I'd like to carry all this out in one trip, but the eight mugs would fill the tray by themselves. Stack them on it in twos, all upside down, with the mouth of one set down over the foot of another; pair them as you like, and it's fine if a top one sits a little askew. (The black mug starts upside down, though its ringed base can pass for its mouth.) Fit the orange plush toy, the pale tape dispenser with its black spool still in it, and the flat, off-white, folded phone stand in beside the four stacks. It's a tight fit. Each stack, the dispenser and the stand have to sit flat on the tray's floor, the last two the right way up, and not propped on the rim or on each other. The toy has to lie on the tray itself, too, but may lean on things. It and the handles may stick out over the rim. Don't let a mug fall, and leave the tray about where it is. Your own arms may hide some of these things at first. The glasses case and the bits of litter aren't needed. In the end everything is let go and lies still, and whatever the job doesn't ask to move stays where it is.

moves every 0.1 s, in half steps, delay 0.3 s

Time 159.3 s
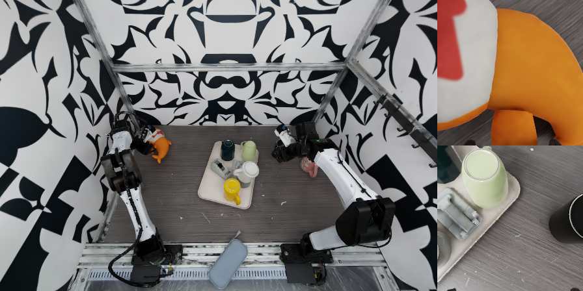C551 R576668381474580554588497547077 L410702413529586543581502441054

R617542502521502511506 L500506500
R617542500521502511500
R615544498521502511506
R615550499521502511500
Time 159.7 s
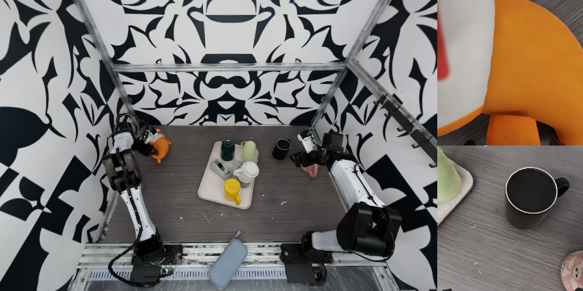C551 R597672380476574563592497538082 L410706412529587541581500442054

R601556500516500512500
R587556500513498512500
R561546500511496512500
R542542500509494511500
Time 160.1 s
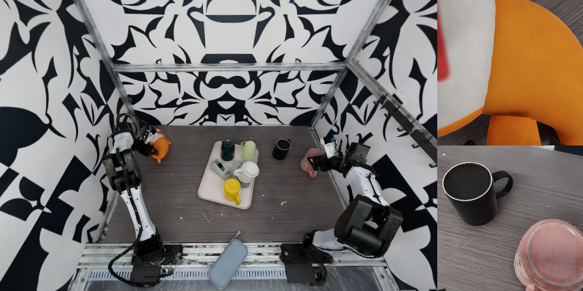C551 R622676379481563575596496528090 L410706412529586541581500442054

R518534502505494509500
R504532503501492508500
R494530501497494506500
R494532499495494507500
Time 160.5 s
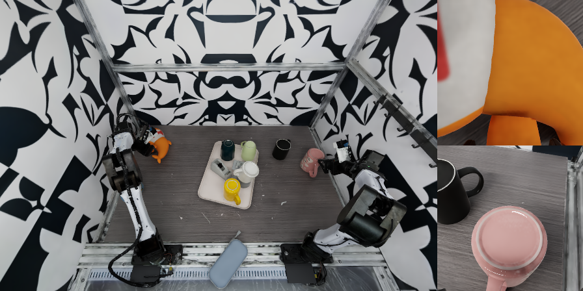C551 R634679379481557580597497525090 L410706412529586541581500442054

R496534499495496507500
R496534499495496507500
R498530498495498507500
R499522496495498505500
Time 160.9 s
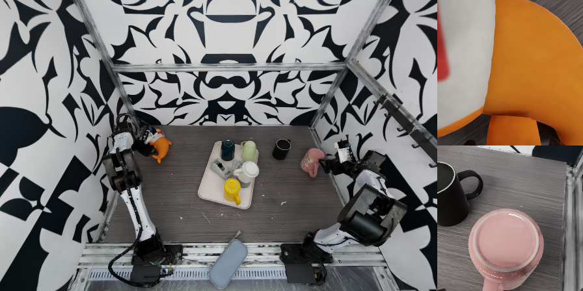C551 R634679379480556580596496527090 L410706412529586541581500442054

R499512496
R497508495
R496506497
R497506495
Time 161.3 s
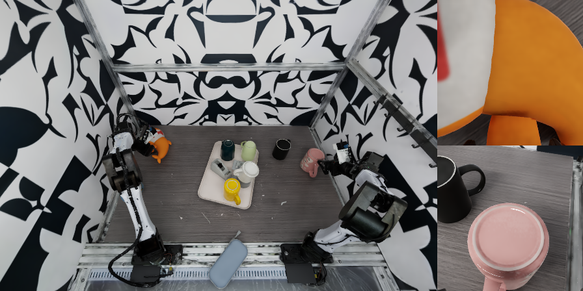C551 R634682379477557579596499528090 L410706412529586541581500442054

R497506495
R496506497
R498504498
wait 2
L502498500500500500460
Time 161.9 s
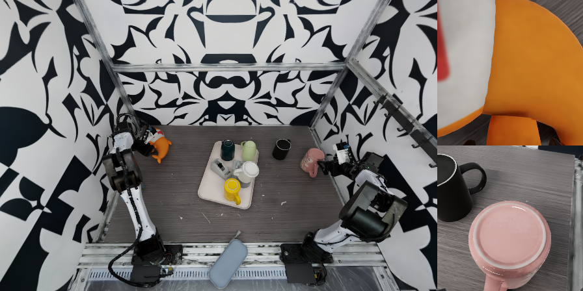C551 R634682379477557579596500529090 L410706412529587541581500442054

L502498500500500500460
L500498500500500500466
L500498502500500500474
L500498502500500500475
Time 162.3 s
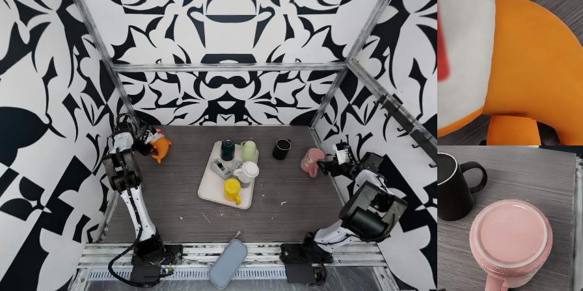C551 R634683379476557579596500529090 L410706412529587541581500442031

L500498502500500500475
L500498502500500500476
hold
hold
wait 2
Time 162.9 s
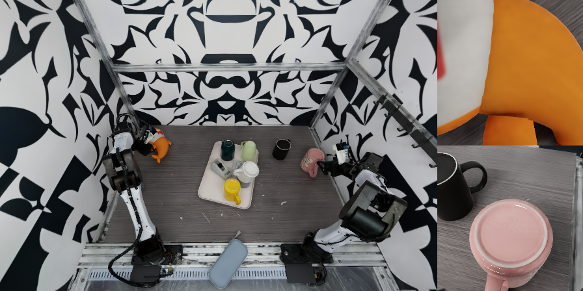C551 R634683379476557579596500529090 L410706412529587541581500442025

hold
hold
hold
hold
